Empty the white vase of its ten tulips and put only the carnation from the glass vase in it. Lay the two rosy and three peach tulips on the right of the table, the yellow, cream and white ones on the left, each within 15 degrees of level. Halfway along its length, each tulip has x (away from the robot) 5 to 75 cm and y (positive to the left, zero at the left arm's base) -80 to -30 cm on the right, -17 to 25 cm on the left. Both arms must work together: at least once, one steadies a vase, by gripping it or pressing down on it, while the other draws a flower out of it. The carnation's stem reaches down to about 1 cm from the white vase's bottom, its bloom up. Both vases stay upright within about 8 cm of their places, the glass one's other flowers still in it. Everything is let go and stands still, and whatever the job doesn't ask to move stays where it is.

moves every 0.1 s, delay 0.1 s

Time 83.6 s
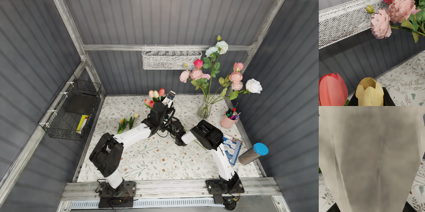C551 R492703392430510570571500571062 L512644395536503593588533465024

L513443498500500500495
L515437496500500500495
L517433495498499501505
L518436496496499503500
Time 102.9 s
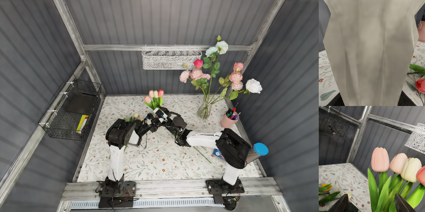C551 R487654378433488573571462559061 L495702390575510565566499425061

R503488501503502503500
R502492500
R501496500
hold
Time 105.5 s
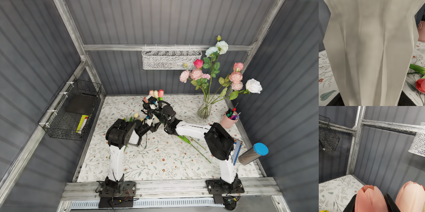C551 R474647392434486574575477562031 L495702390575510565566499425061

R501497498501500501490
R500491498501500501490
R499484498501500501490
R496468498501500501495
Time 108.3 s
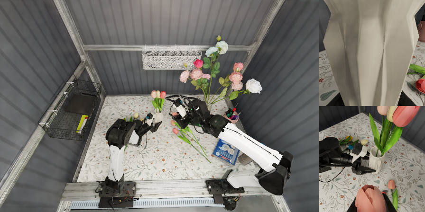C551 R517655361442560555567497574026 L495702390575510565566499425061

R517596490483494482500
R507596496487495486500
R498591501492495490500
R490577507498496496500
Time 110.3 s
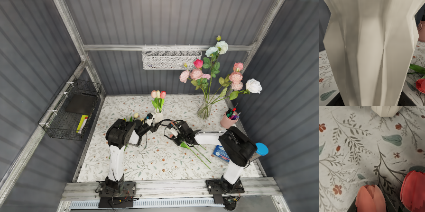C551 R519719362455581537564500577026 L495702390575510565566499425061

hold
R500500500500500500514
R500500500500500500511
R501500500500500500507
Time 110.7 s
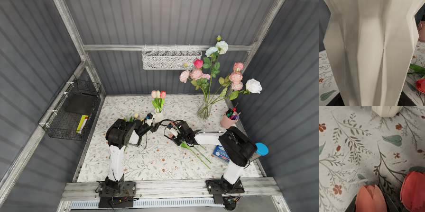C551 R519719362455581537563500577037 L495702390575510565566499425061

hold
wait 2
R503486498
R506473496
R505455500503501505500
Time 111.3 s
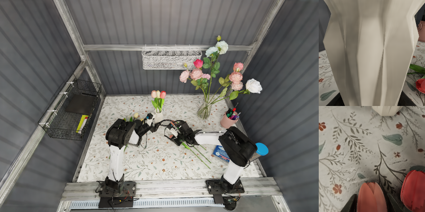C551 R520719361455582537563500577037 L495702390575510565566499425061

R503441507507501511500
R497432517511501520500
R495430524513501526500
R491429528514501531509
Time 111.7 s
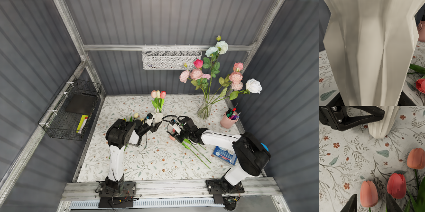C551 R520701365445570545564501577037 L495702390575510565566499425061

R487427528515500534509
R484422529516499536512
R483417530517498538507
R484413530517497539511
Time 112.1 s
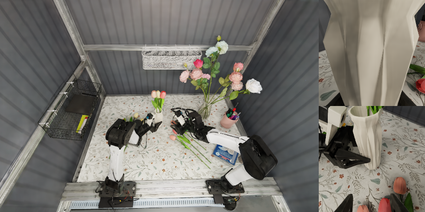C551 R517684374429544554564510576051 L495702390575510565566499425061

R485411530517496540508
R485413530517495539507
R486412530517495539500
R490421523515495533500
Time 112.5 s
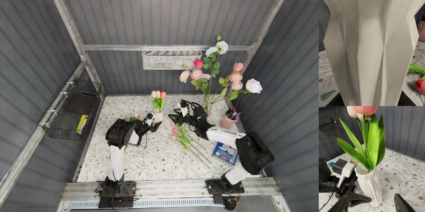C551 R513665384418510557558521579061 L495702390575510565566499425061

R494432516513495527500
R498451507509496518500
R500466503506498512500
R501479502503499507500
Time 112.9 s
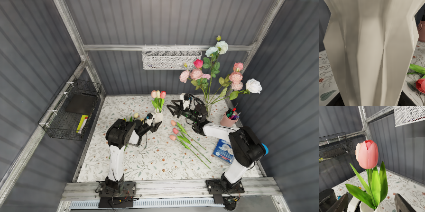C551 R511651388417489554551524583061 L495702390575510565566499425061

R502485503502499505500
R501488503502499503500
R501489503502500503500
R501491504
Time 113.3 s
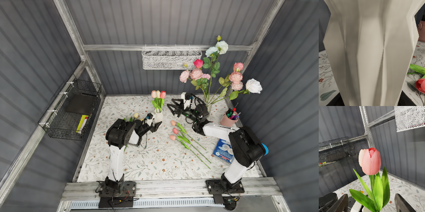C551 R511649388417486554549525583061 L495702390575510565566499425061

R501494503
R501498502
hold
hold
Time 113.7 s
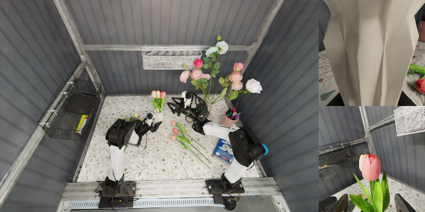C551 R511647388417484554549525584061 L495702390575510565566499425061

hold
R487495506501502499500
R475489513502505498500
R468488519501506498500
R466494519500505497500
R473503519498505496500
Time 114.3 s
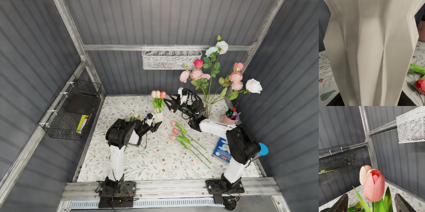C551 R503640392418480554550522584061 L495702390575510565566499425061

R479508520497505496500
R484508515497504496495
R486506510498503497495
R491506505498502497490
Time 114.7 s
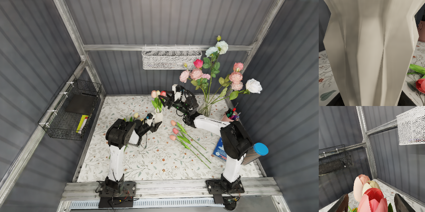C551 R498641398420482557553522582057 L495702390575510565566499425061

R494506502499501497490
R496507500499501497490
R496506500499501497490
R497505500499501498490
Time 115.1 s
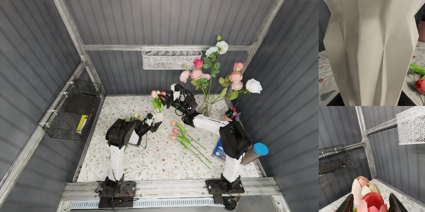C551 R497641398420482557553523582043 L495702390575510565566499425061

R496505500499501498491
R497504500499501498495
R497503500
hold
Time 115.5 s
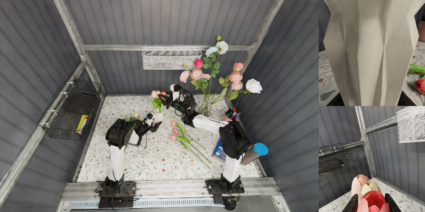C551 R496642398420485558554522581034 L495702390575510565566499425061

hold
hold
R501500499500500500495
R501499499501500500495
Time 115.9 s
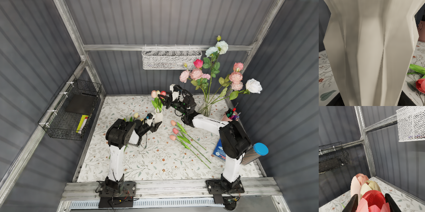C551 R496643399420485558554522581032 L495702390575510565566499425061

R501499499501500500490
R502499499500500501490
R502493499500500501490
R503487500500500501490
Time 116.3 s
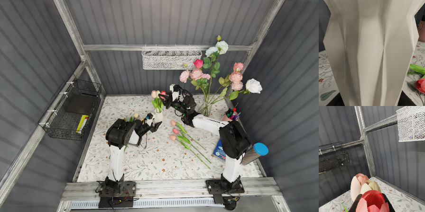C551 R496643399420485558555522581023 L495702390575510565566499425061

R505471502500500501495
R508456504500500501495
R511436504501500501495
R515424503501499501505
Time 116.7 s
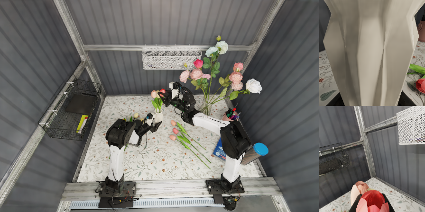C551 R495638400420486558554523581022 L495702390575510565566499425061

R520412503
R523407503
R524406503
R524411504
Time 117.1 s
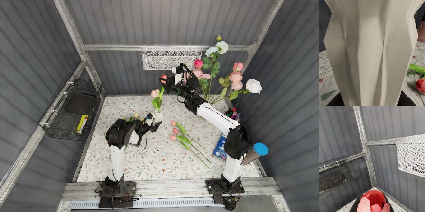C551 R499606403420481557553521582022 L495702390575510565566499425061

R525435497497500497500
R523469493492500495500
R524511474487499492500
R530522452488498492500
